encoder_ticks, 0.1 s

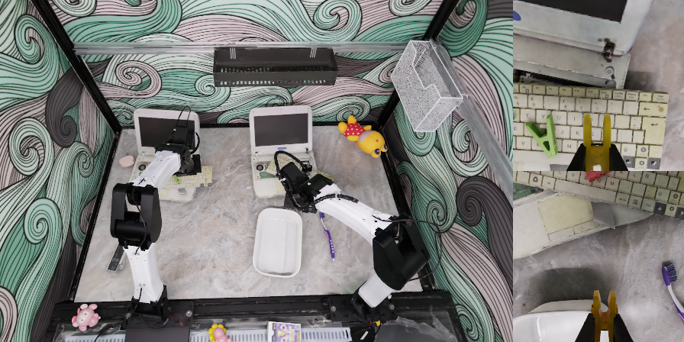R joints 36 97 70 -49 15 47, 316 -135 110, 36 -8 -93, -23 -97 -1, 14. L joints -9 118 91 -41 -5 -13, 475 247 80, 37 3 -93, 10 -100 0, 18. Camera -111 33 987, 53 -3 -84, -3 -100 1
2452,3149,2845,1491,2222,2583,14,1948,3394,3082,1577,1987,1896,18

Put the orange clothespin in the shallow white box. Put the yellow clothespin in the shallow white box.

2537,3101,2804,1450,2243,2675,0,1948,3394,3082,1577,1987,1896,0
